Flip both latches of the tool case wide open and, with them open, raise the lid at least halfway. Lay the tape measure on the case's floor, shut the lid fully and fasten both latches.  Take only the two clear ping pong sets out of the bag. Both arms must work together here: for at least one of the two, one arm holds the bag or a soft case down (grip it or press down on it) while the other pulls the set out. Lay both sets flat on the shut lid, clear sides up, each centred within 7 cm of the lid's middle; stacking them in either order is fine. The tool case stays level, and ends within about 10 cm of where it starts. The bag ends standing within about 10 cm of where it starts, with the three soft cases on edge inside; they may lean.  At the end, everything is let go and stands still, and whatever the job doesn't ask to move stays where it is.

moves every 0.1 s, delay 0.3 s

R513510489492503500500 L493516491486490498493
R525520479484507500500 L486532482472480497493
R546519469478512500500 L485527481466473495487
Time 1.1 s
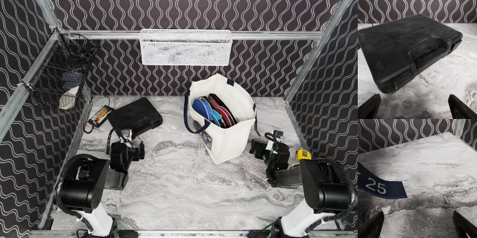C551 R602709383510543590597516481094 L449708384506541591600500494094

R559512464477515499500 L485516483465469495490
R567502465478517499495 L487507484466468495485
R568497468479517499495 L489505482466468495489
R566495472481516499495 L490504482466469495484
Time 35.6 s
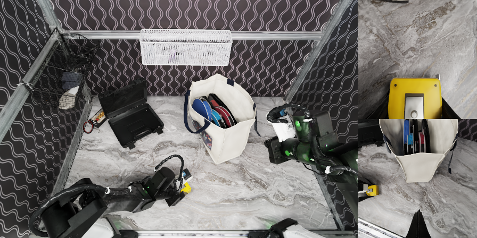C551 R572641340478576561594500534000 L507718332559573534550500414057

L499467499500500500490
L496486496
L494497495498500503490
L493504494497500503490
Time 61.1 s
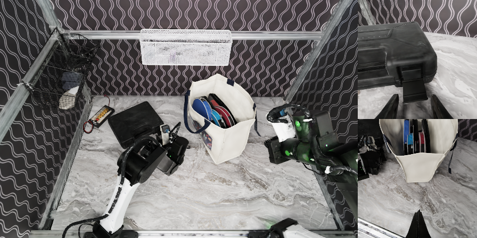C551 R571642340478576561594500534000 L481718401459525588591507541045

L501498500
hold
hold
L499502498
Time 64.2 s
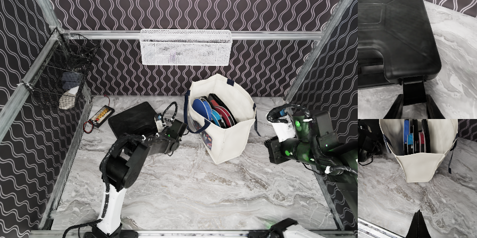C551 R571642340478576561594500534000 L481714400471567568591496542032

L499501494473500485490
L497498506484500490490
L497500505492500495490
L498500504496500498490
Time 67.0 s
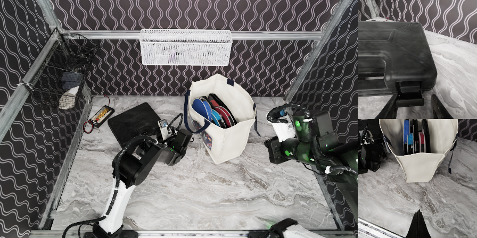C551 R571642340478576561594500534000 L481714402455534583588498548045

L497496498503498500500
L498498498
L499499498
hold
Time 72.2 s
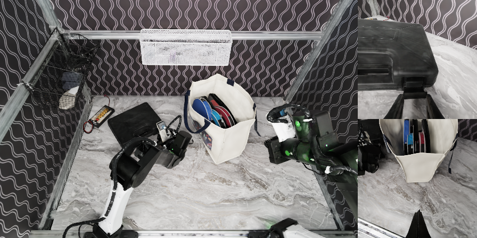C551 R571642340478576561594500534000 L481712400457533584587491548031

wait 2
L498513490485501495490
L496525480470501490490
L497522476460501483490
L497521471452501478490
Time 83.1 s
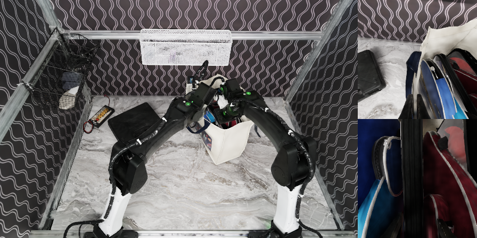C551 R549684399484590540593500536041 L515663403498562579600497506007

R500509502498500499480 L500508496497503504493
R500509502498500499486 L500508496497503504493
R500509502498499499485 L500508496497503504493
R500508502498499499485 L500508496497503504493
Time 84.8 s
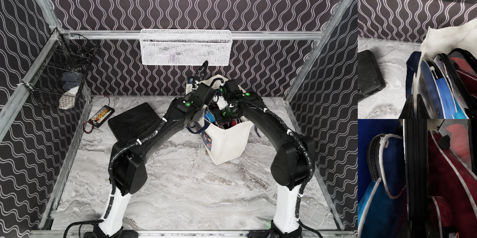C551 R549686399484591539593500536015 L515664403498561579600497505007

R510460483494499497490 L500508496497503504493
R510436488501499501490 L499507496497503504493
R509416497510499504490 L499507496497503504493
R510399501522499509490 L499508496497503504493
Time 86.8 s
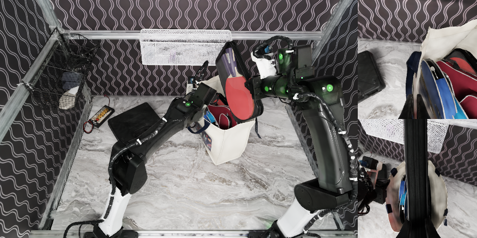C551 R560617383471560575593501536015 L516664404499561579600497504007

R501462495514500504490 L497508496497501504493
R500471498511500503490 L497508496497501504493
R499484502507500502490 L497508496497501504493
R498495505503500501490 L497508496497501504493
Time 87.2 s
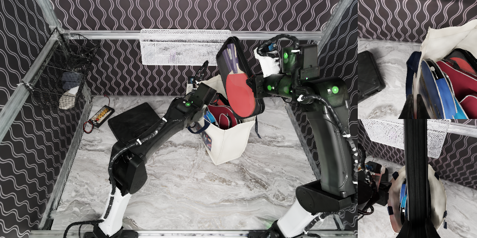C551 R560612382469554578593501536015 L516664404499561579600497504007

R498501506 L497508496497501504493
R499505505 L497508496497501504493
R499506504 L497508496497501504493
R499506504 L497508496497501504493
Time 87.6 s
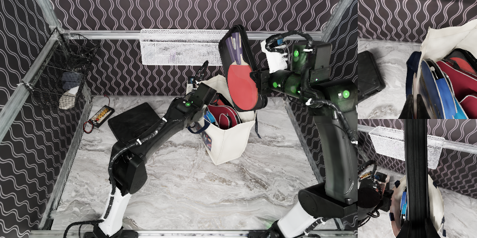C551 R560605381468546583593500537015 L516664404499561579600497504007

R499506504 L497508496497501504493
R500506504 L497508496497501504493
R500505503 L497508496497501504493
R500505503 L497508496497501503493
R500503501 L497508496497501504493
L497508496497501504493
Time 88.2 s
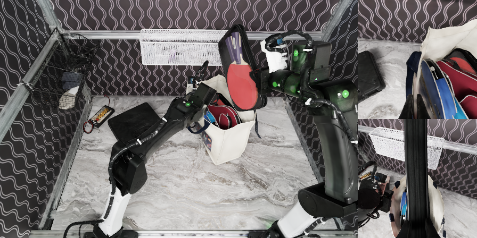C551 R560605381468546582593500537015 L516664404499561579600497504007

L497508496497501504493
L497508496497501504493
L497508496497501503533
L497508496497501504533
L498507496497500502524
L501504496
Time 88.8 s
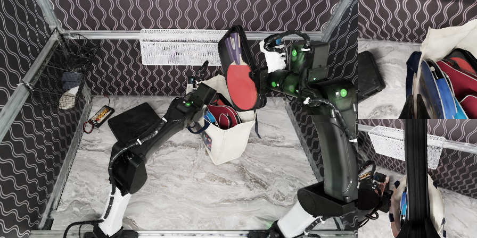C551 R560606382468547582593500537015 L516664404498561579600498503011

L501504496498499498500
L501504496498499498500
L502485494506498498500
L502466492513498498500
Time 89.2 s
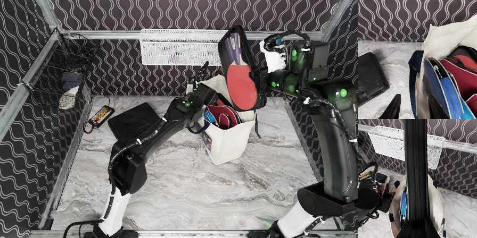C551 R560606382468547582593500536015 L515665404497562579600503502039

R492487494503504510490 L499460483513500497500
R485472487507508521490 L497455476512503495500
R472464479508510530490 L480457468504506492500
R465452472511510537490 L464459466498507489500
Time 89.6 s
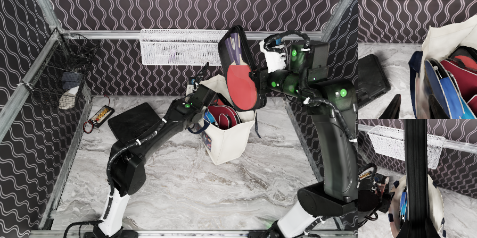C551 R560606382468547582593501536015 L514664403496559580600505501039

R455460477509510540490 L442464462494505488500
R448475487505511542490 L425469462494502488500
R442501501498511538490 L419468464499497486500
R437519510494511534490 L422468465503495486500
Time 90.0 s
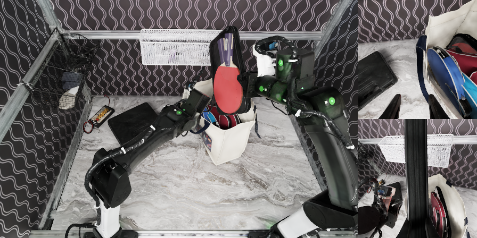C551 R548605377463540584593520532015 L507662391501564577599509491039

R438529515492512530490 L426474466506493486500
R438533518493512527490 L427481467508491488500
R439535517494513526490 L428486467510489489500
R440535515495514526490 L429486467513488490500
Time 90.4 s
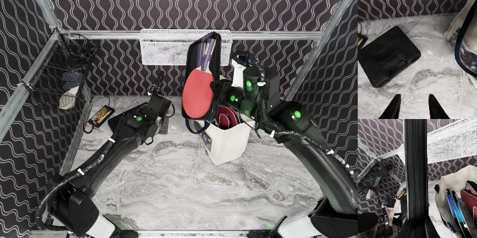C551 R526611374456533584584548525015 L477664376500576565599506492039

R441534513496514526490 L430486467516485492500
R442534513497514527490 L430486467519483494500
R444535513498515528490 L431486465521480497500
R445536513498515529490 L430487464523477500500
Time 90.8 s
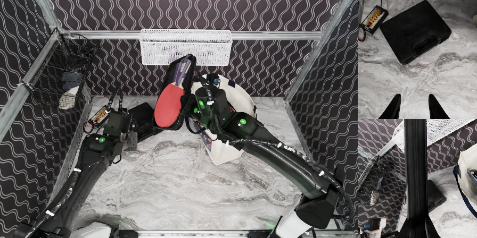C551 R507628377457536583577562513015 L453670362496580560600504501039

R446538514499515532490 L435485465523475504500
R447539515500515534490 L438485466523474507500
R450539518501515537490 L451480477522477508500
R452538520501515540490 L460476486521480508500
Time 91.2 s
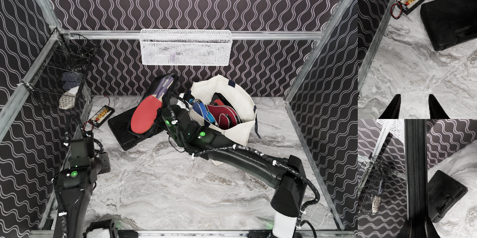C551 R483650380458533585562578500014 L425679342481578560596502528039

R456537524502514542490 L475469502519489508500
R459531527504513545490 L483464511519494508500
R471524527505511539490 L487460516519496509500
R480521527505508531490 L488461516519496509500
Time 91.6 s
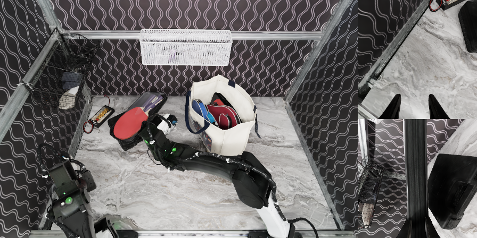C551 R466676385460527588540591490014 L412685328465575557587502550039

R496515525505506520490 L487461515518495508500
R505510525505505513490 L487461515518495508500
R510513520502504506490 L488464515517495507500
R510519516500504502490 L489468513514496507500
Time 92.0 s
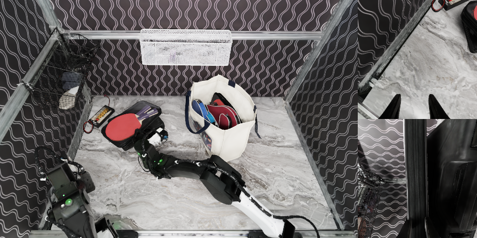C551 R455696391461516591513598489015 L411685328465574557586502550039

R506516510499503499490 L491473511511497506500
R504514505498502498490 L493480508508498505500
R503513504498502497490 L495488505505499503500
R503512504498502497490 L497495502
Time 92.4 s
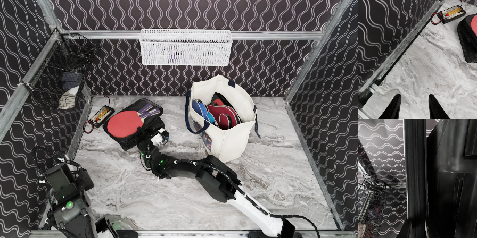C551 R457699396462509592504600492015 L410681330461568562585500553039

R503512505498502497490 L499498501
R503512504498502497490
R503511504498502497490
R503511504498502497490
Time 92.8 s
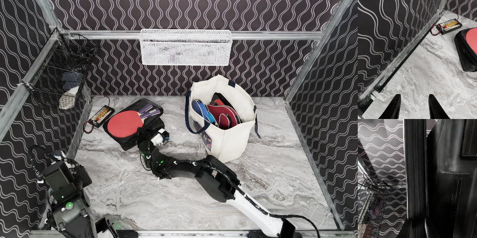C551 R457699396462508592504600493015 L408676332458562566584499554039

R503510503497502497490 L500502499
R504510502497502497490 L500502499
R504510502497501496490
R504510501498501497490
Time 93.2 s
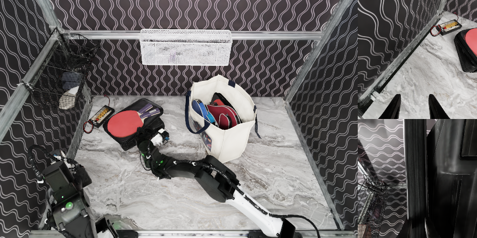C551 R456700396463508593503600493015 L408675332458561567584499554039

R504509501498501497490
R504509501498501497490
R504509501498501497490
R503508501498501497490
R503508501498501497490
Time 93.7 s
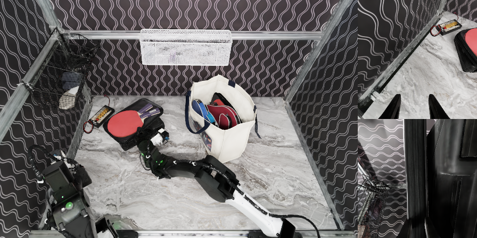C551 R456700397463508593504600493014 L408675332458561567584499554039

R503508501498501497490
R503508501498501498490
R503508501498501498490
R503507500
R503506500
R503506500
R502506500
R502505500
R502504500499500499514
R501503500500500500510
R500500500500500500531
R494488499503498503522
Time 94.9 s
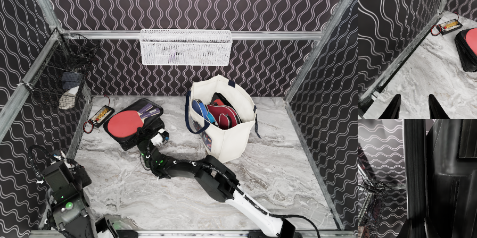C551 R457701397464509593504600492015 L408675332457561566584500554039

R491486497504497503513
R488488495504495502500
R495484481505496502500
R502480468507497504500
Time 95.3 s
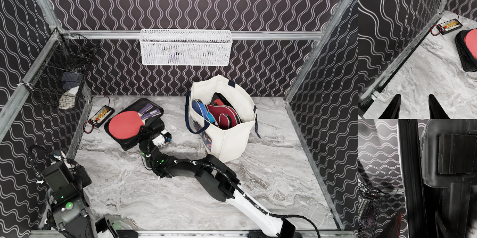C551 R460704398468513594504599488046 L408675332457562566584500554039

R503481454505496500500
R497481446503495496500
R491476453500491485500
R488459465499489478500
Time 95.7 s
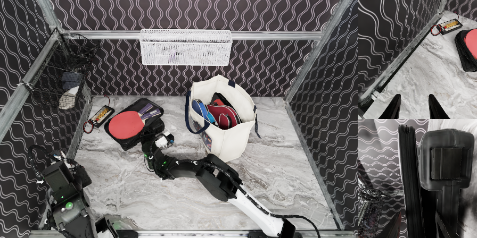C551 R463704397470513594504599488047 L408675332457562566584500554039

R494426486498487472494
R501408497497486466494
R506400501497484467492
R510401501497482469500
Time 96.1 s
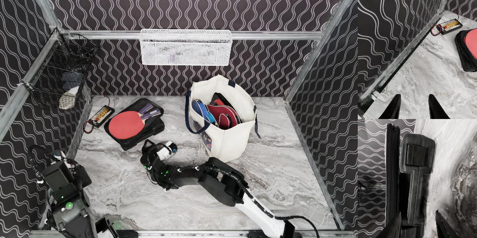C551 R468712383472527592525595480047 L408675332457562566584500554039

R523410494495478468493
R531416490494475466495
R541416486494472467491
R545412485495471471494
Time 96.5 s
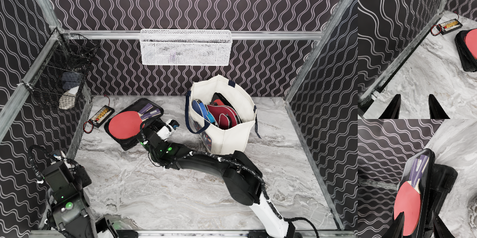C551 R475684387478543588560577477037 L408675332457562566584500554039

R551416483496468473491
R555422481496467475493
R560435481497465475489
R562443482498464476493
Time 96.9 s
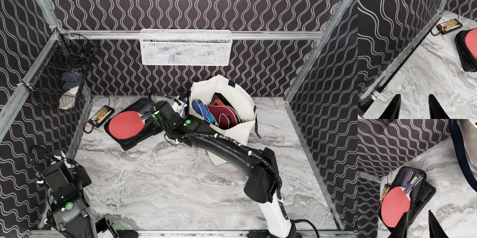C551 R493663389482559579585549483026 L408675332457562566584500554039

R564454486500463476490
R562458492502463477493
R561467502505464478488
R558472512508465479492
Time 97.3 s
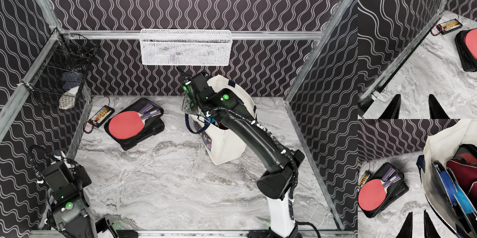C551 R519648388485572568598521499013 L408675332457562566584500554039

R553486518508469481500
R547498522508473482500
R530512519502481486500
R516517520499488490500
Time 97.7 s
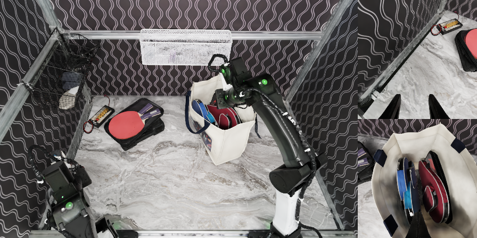C551 R548646391492581559598496520000 L408676332458562566584500554039

R499512522501492496500
R491516524500493498500
R486505522504493501500
R485491519508494503500
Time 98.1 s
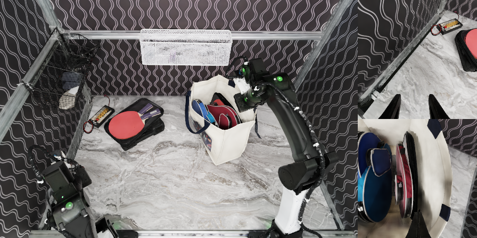C551 R567655394503587549594481529000 L408676332458562566584500554039

R483480516511494505500
R481478516512494505500
R481479516512493505500
R480478516512493506500
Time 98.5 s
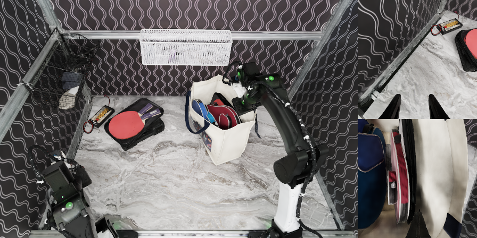C551 R569663395507591541593479531000 L408676332458562566584500554039

R483479515511494506500
R484481513510496505500
R487487509507497504500
R491493505504498503500
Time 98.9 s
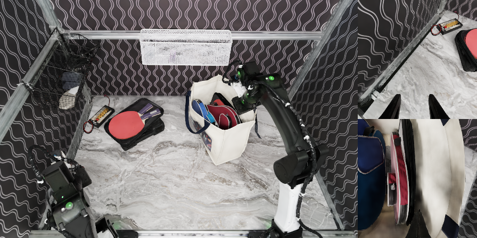C551 R568662397506590544592478532000 L408676332458562566584500554039

R497496502502499502500
R500497501
R502498500
R502498499
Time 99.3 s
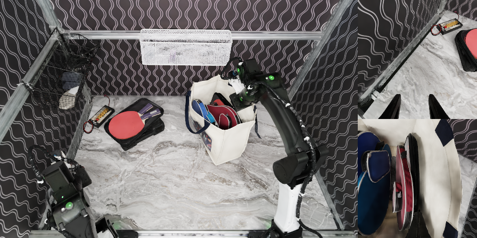C551 R564659399501587550592479534000 L408676332458562566584500554039

R502498499
R502499499
R502500499
R502501498
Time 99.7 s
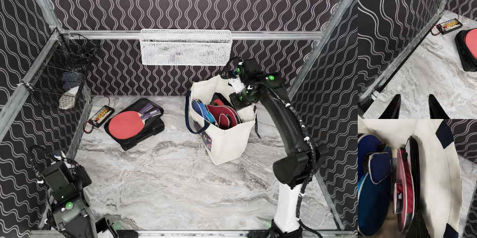C551 R564658400500586550592480534000 L408676332458562566584500554039

R501500498
R501501498
R501501498
R501500498
R501501498
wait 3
R500502499
R500503500
R500503500
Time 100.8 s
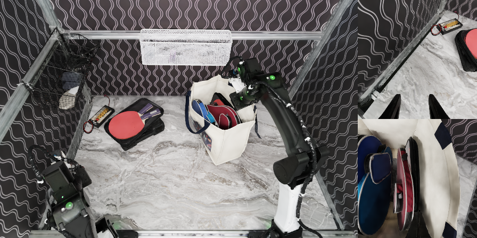C551 R564658400500586551592480534000 L408676332458562566584500554039

R505512505499502496500
R510521510498504492500
R510529514498504491500
R509532519499504491500
R504537520500503493500
R500537519501502495500
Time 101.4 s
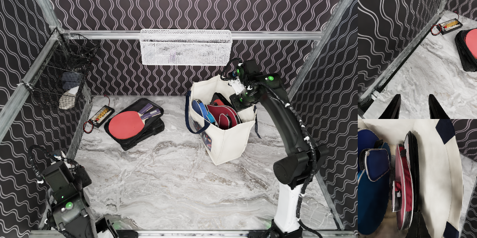C551 R565660399503587549591478534000 L408676332458562566584500554039

R500538513500501496500
R501533508499500497500
R500519507501500498540
R500505508503500499540
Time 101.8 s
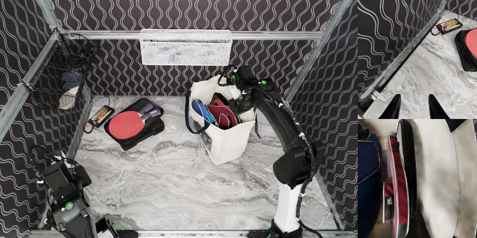C551 R567670401510588546591473532000 L408676332458562566584500554039

R499497508504500500529
R500496507503500499505
R500497505
R501497505
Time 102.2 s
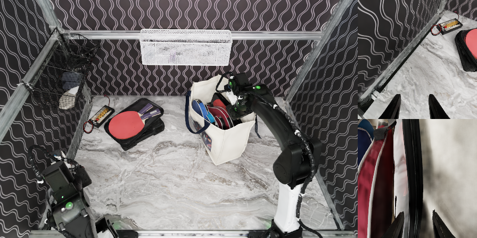C551 R567677401511589544590473533039 L408676332458562566584500554039

R500497505
R500498504
R500498504
R499499503
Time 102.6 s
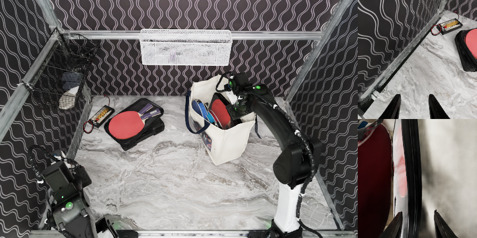C551 R568677402511589544590472533043 L408676332458562566584500554039

R497505506502501501500
R495513509503501501500
R495521508
R494529504
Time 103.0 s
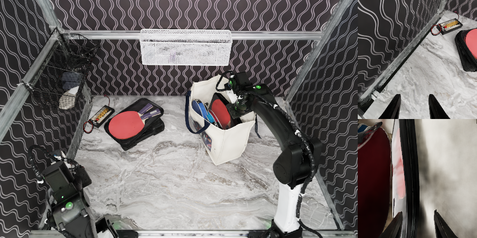C551 R568676403512588546590471532043 L408676332458562566584500554039

R495531500498500500500
R496530497497500500500
R497522497497500500500
R497515497
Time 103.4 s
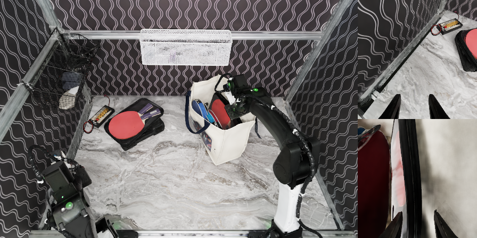C551 R567680405512587548590470532043 L408676332458562566584500554039

R492511496496500505489
R486512492494500510489
R484512490493500512483
R483512490492501513488
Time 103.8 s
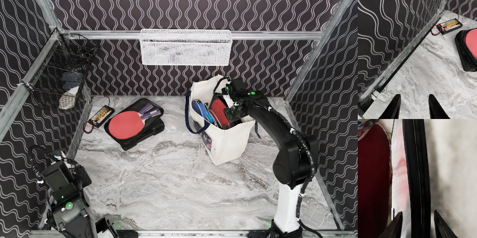C551 R567684405512587548590470532043 L408676332458562566584500554039

R484510490492501513482
R483510489491501514487
R486511491492501512480
R487511492492501511483
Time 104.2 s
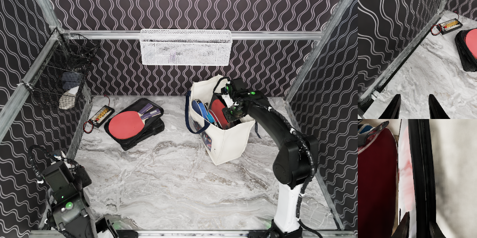C551 R563685404505588546592478533021 L408676332458562566584500554039

R490511493493501509483
R491512493493501508484
R493512494494501506490
R494512495494501505490
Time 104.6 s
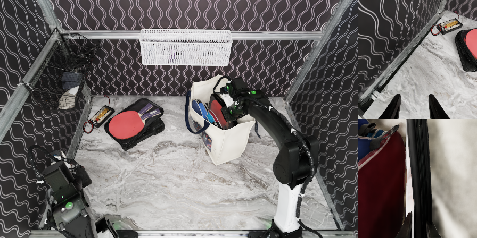C551 R560684403498590544593485533016 L408676332458562566584500554039

R494512495494501505490
R494512495494501505490
R495511495495501504490
R496511495495500503490
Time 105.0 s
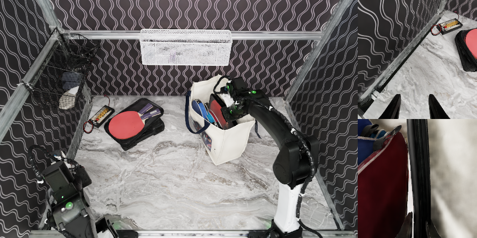C551 R560684403496590544593487533015 L408676332458562566584500554039

R497511496496500502490
R498511496496500501490
R499511496496500500490
R499511496496500500490
